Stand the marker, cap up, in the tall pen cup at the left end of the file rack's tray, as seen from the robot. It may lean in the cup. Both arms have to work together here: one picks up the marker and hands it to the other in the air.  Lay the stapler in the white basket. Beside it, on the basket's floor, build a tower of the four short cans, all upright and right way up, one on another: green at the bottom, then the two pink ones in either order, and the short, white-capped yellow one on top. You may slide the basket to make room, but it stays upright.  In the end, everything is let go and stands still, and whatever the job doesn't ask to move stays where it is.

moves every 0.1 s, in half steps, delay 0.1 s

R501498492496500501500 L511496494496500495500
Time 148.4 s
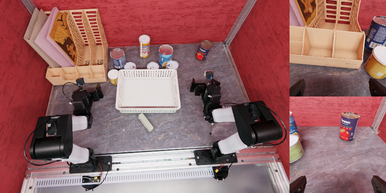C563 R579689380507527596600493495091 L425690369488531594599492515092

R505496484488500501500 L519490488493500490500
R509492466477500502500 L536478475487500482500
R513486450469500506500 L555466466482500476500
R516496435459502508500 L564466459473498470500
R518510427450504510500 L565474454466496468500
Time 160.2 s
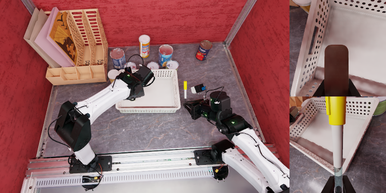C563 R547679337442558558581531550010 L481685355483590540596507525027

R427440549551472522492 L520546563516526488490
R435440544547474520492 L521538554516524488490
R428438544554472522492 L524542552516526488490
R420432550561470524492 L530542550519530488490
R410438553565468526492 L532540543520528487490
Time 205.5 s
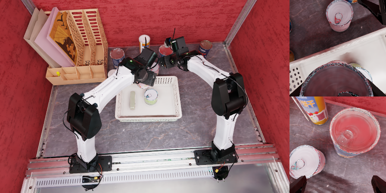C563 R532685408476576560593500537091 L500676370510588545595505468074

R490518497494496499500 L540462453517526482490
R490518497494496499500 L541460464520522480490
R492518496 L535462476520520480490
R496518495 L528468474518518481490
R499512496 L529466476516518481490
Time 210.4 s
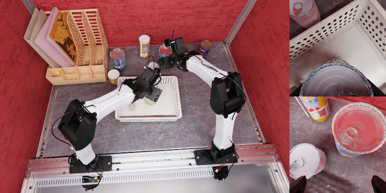C563 R531688407475578558592501539091 L510687360528583548585501448074

L501496504
L500496503
L500496503
L500496503
L500498503
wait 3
R500498500 L500500500500500500517
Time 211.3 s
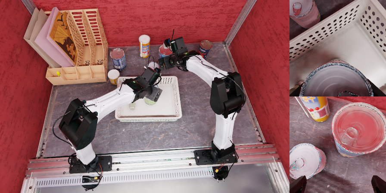C563 R531688407475578558592501539091 L510688360528583548585501448074

L500500500500500500517
L500500500500500500515
L494508492
L486502481495500504500
L481486472494500505500
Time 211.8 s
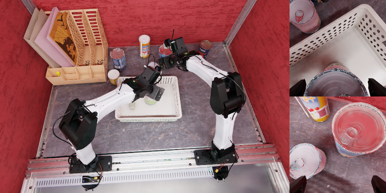C563 R531688408475578558592501539091 L512685362530581550585501448090

L473462458494500505500
L468436447495498504500
L470428453496494501500
L470438463496488501500
L457458482491474504500
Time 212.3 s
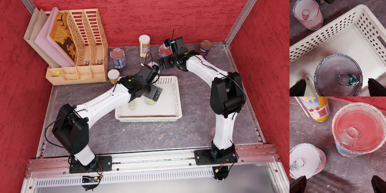C563 R531688408475578558592501539091 L508677358530582549586500448090

L440474493486464508500
L422482509485452506500
L410488523486446505500
L400506533486440508500
L401516534486440508500
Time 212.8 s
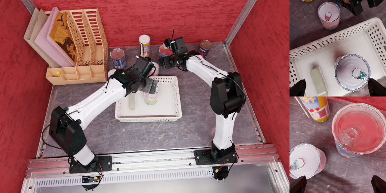C563 R531688408475578558592501539091 L499669361520583552595498468090

L430522520488456507500
L433534520486458508500
L431538524488456507500
L440532523490462507500
R492498499500506500500 L432536526490458507500
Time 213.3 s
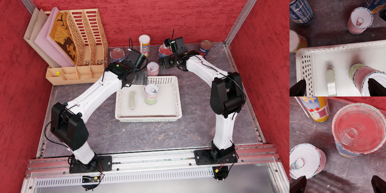C563 R531688408475578558592501539091 L486671369505585552600497495090

R482498496497510500500 L430538527490456507500
R480498497497510500500 L440534523493460508500
R466504495497520500500 L431542524492458509500
R459516496493530498500 L429546525493456508500
R464528495490532497500 L435542524493460508500
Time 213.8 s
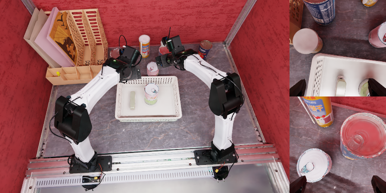C563 R526683407477576560594501535091 L475676377493586551598498518090

R461540494490534497500 L434546522493460508500
R472550493491538494500 L443544520495464506500
R478550497492538493500 L446540518496466505500
R479546498494534495500 L452538516498470507500
R494540499494526495500 L466526508498478507500
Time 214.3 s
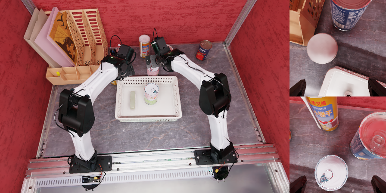C563 R515684407486577562598501520091 L465683382482587546592499539090

R503538500496524495500 L472522506498482507500
R506538501496522495500 L474520505498484507500
R503540500498520494500 L472522506498482507500
R497540500498516494500 L472526503495484506500
R496540498498514494500 L474526502495484506500
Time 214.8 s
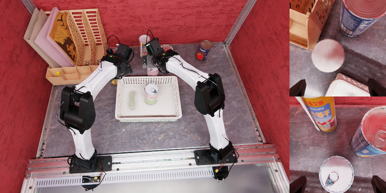C563 R512685407493577564600502510091 L461685385478586545589499546090

R498538501498514494500 L474524499495486506500
R498536501498514494500 L474522499495486506500
R501534502498514494500 L476520498496488508500
R504534502496510495500 L482518496496490508500
R507534500496508495500 L485518494495492506500
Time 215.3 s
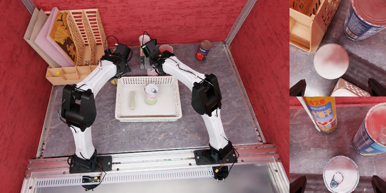C563 R510686407496576565600502505091 L459687387475586544586499551090

R508534501495506494500 L487516492495492506500
R508534501495506494500 L488516491495494506500
R508534501497506492500 L487516490495494506500
R510530500496504495500 L487516490495494506500
R506520498 L489516488495494506500
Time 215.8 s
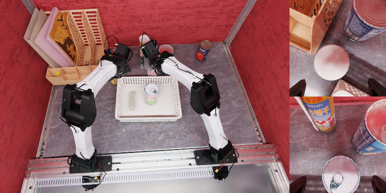C563 R511689407498577564600501503091 L458687387474586544585499552090

R503510498 L490514490494496505500
R503508498 L493510490494498505500
R503510498 L496506491
R503510498 L498502494
R502506499
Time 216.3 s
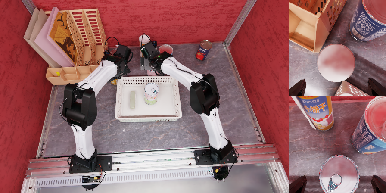C563 R511690407499577564600499502091 L457689386471586541584502554090

hold
R498496504
R497496502
R497496502
R498496501
R498496501
hold
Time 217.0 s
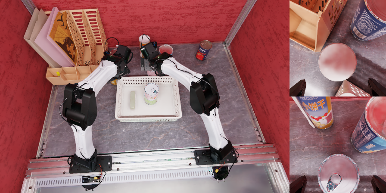C563 R511691406499577563600499502091 L457689386471587541584503554090

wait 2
R501508502 L499508506
R502520506 L494520512
R503538508500502500500 L489536518
R502548509 L484548525
R500544507 L484544519
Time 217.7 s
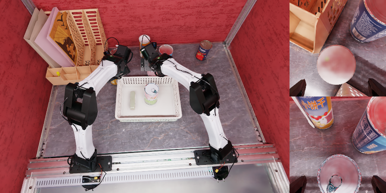C563 R511693407499577564600500502091 L456691387471586541584502555090

R502544506 L488544517
R503536508 L492540513
R502532509 L492538513
R503526508 L493534508
R505526506 L494532505
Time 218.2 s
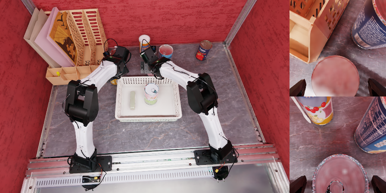C563 R511699407499577564600500502091 L454696391470586542583502555090

R505526506 L495532504
R505528506 L495534504
R506530505 L492538503
R508532504 L492540503
R508526504 L496534501496504498500
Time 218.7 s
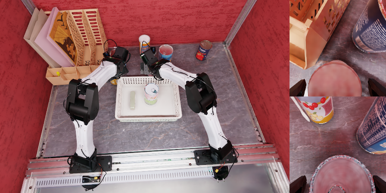C563 R510702408499577564600500502091 L453698393470585542583502555090

R508520504 L499528498
R508514504 L499522496498504497500
R508512504 L499520496
R507512502 L501520494496504498500
R508512501 L499516496
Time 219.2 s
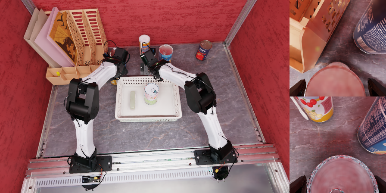C563 R510704408499577564600500502091 L453700393470585542584502555090

R507512502 L499514496
R506508501 L500510497
R502506499 L502506499
hold
hold
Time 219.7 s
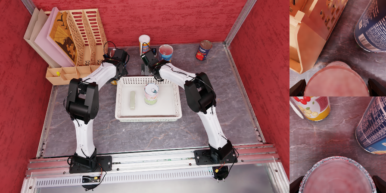C563 R512706409500577564600499501091 L452702393471586542584502554090

hold
hold
hold
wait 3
R497496500500500500460
R498498501500500500460
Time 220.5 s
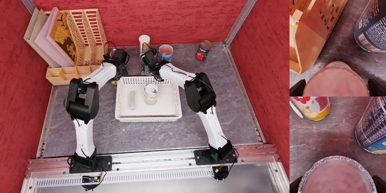C563 R512706408500577564600499501082 L453702393471586541584502554090

R498498501500500500467
R500496500502500499467
R496464505502500499467
R494432512
R496408508500498500490
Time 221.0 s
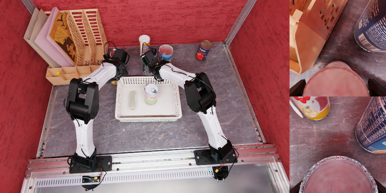C563 R512706408501578563600499501075 L453702393471586541584502554090

R495384506504494502490
R497362490505488504490
R498340474505482504490
R499352478509486506490
R496358491514490509490
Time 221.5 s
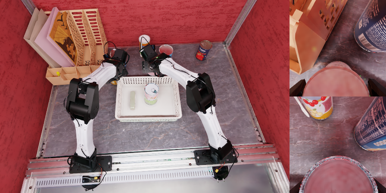C563 R512697406501582557600495506075 L453702393471586541584502554090

R494340475518486511490
R494326449516478511490
R496342455514480509490
R493340428516474511490
R492354406514470509490
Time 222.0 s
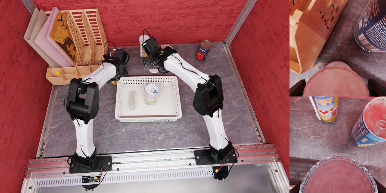C563 R512681400495582558599497514075 L453702393471586541584502554090

R496382391510466507490
R492392396512466509490
R492402406513468510490
R494418435514476512490
R491430434514476512490
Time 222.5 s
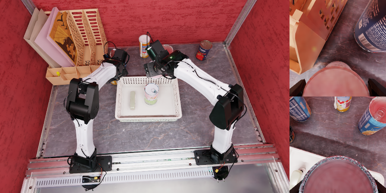C563 R512669379485582554595497531075 L453702393471586541584502554090

R489438428514472512490
R488442417515470514490
R484434432516472515490
R480438447519474518490
R478446461519478518490
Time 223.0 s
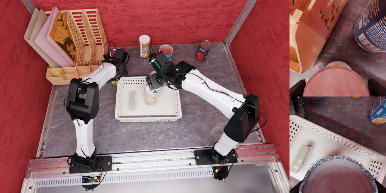C563 R513669364478584550589497545075 L453702393471586541584502554090

R482458463518478517490
R480458467516480515490
R479452476516482518490
R479450488517486520490
R480452497517488520490
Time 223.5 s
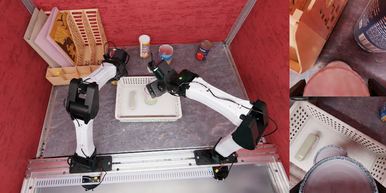C563 R513672356472584547584498553075 L453702393471586541584502554090

R481456502518490517490
R480458503518490517490
R480458503516490518490
R481458502516490518490
R483456500515492516490
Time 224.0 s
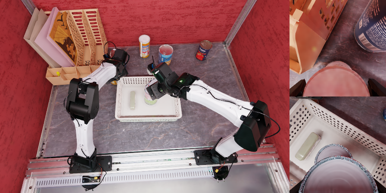C563 R512674355470582548583498556075 L453702393471586541584502554090

R486456501514494515490
R486456501512494513490
R487456500510494513490
R487456500510494513490
R487456500510496513490
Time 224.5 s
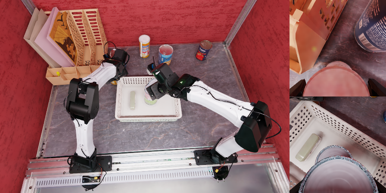C563 R511674355468581548582498557075 L452702393471586541584503554090

R488456501511496512490
R491460504510498510490
R491472504508498507490
R494488505
R495496504
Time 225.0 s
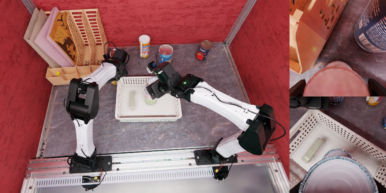C563 R510669355463578551581500559075 L452702393471586541584503554090

R497498502
R497498502
hold
hold
hold
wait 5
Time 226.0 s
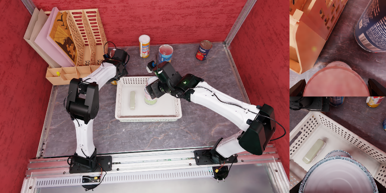C563 R510668355462577551581500559075 L452702393471586541584503554090

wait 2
R493508510
R489514518
R487516520
R490518517
R494516515
R492512516
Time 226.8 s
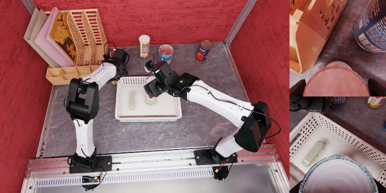C563 R508670357463578551581500559075 L452702393471586541584503554090

R494510515
R496512511
R499516508
R500520507
R502522506
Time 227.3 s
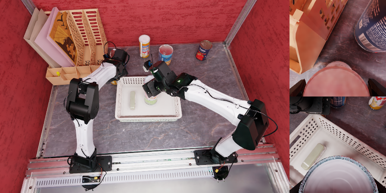C563 R506671359462577552581500559075 L452702393471586541584503554090

R505524504
R507524500
R507524500
R509524498
R509522498
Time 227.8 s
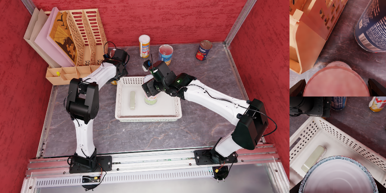C563 R505671359461576552580500559075 L452702393471586541584503554090

R507512500
hold
hold
hold
R500498500501500502518 L500500500500500500460
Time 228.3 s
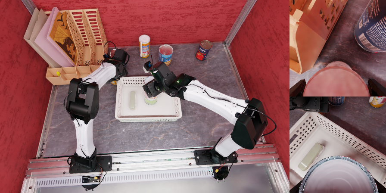C563 R506674359463578551581500559075 L452702393471586541584503554090

R500498500501500502518 L500500500500500500460
R500498500501500502516 L500500500500500500468
R505504494 L500500500502500499474
R512502486495500496500 L499474508500500497474
R516494481495500496500 L499450518499500498474
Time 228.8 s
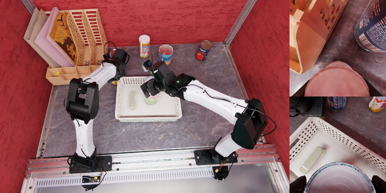C563 R505672360461575553581501559091 L452702393471586541584503554067

R521478472495500496500 L501426522
R528460464 L499408526503502498490
R528454461 L498400514503506498490
R525454464 L499402506500510497490
R520462470 L500412500499510498490
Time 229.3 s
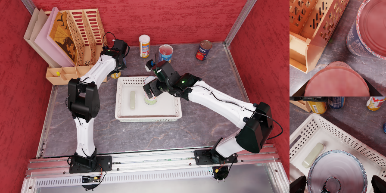C563 R509668357461576552581500559091 L454690397472586542585502553067

R520472473 L505408494499514498490
R520478477 L510406487499516498490
R522480479 L517404482497518500490
R531478482 L527404472499522498490
R540478483498502497500 L534408465499524498490
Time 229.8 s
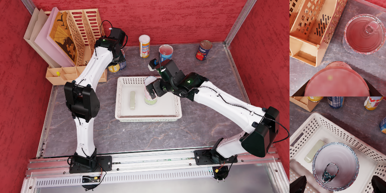C563 R512664354462576552581500559091 L455673397475587543588502547067

R546480485 L542416456497526500490
R559490486498506497500 L553414448499530498490
R566502485495506496500 L559408446503532498490
R574512485494508495500 L558412441504532495490
R573514488492508493500 L560408437506534495490
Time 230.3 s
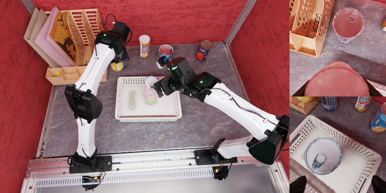C563 R521658354463574555583501555091 L463664390480589542594506533067

R572514486492510493500 L564398435511536492490
R572516486492510493500 L564392432514536492490
R551516484492506496500 L544404449516526491490
R552518486492506496500 L547414450514526489490
R556520488492508496500 L552424449513530490490
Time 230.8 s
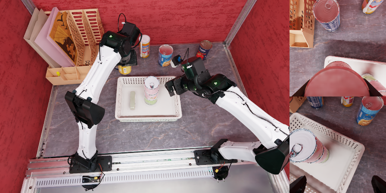C563 R534658355467575558587500549091 L475656380488590543599506514067

R567524490492510496500 L561426442513534490490
R572522489492514496500 L571428435513538490490
R572522489493514498500 L576432431512540489490
R566524488492512496500 L569440436510538490490
R567528490492514496500 L567448440510538490490
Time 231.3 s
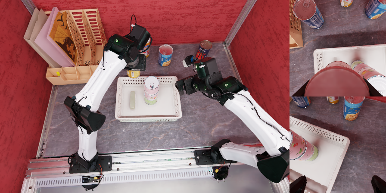C563 R547660356474575561592501539091 L488650370498589545600505494067

R567528490493514498500 L570456440508538491490
R563530488493514498500 L568458444510536490490
R557528490493514498500 L562458453510532487490
R547524492494512499500 L550460463512528486490
R541524494494510499500 L541458474514522485490
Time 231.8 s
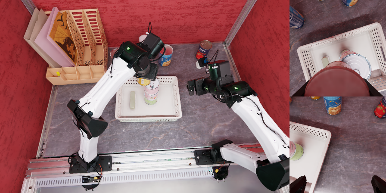C563 R561663356482576563596500527091 L501651360506590542596506473067

R535524494497508500500 L536454481515520484490
R521516494 L529450486515514484490
R515514494498502501500 L523454490514512482490
R512512496 L517458492514510482490
R514514495497502500500 L514462495512510483490
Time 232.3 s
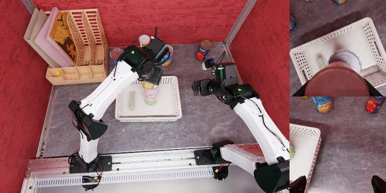C563 R567666356486576563598500521091 L505653358510590541593506465067

R514516495497502500500 L515460496514508482490
R512516493497502500500 L517460500514508482490
R515516494497504500500 L517460500514508482490
R510512493 L516460498512508483490
R504510495 L515460496512508483490
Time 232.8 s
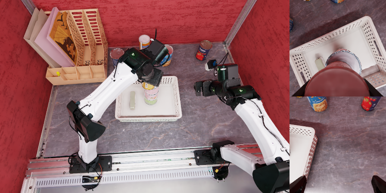C563 R571667356488576564598500518091 L506654358511590542593506463067

R501508494 L514460495511506484490
R498508494 L511458494511506484490
R500510493 L511460494509506486490
R500510493 L511458494509506486490
R500508493 L509460496510504487490
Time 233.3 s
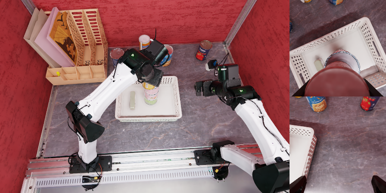C563 R571668356488576564598500518091 L506654358513590542592504462067

R499504496 L508466497510502490490
R499502496 L506478501507502492490
R500502497 L504494502
R500504497 L504506505
R500504497 L501510504
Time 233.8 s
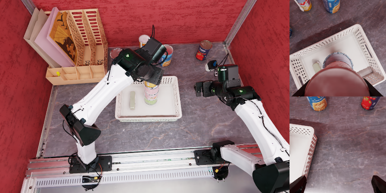C563 R571668356488576564598500518091 L508648357520586547592501460067

R500504497 L500508503
L500508503
L500508503
L500506503
L500504503
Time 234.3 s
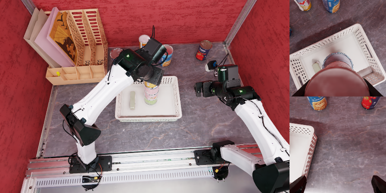C563 R571668356488577563598500518091 L508649357520586546592501460067

L501504502
hold
L501504502
L500504503
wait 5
L503510508
L504514512
L505516514
L504516512
L503518510
L500520510
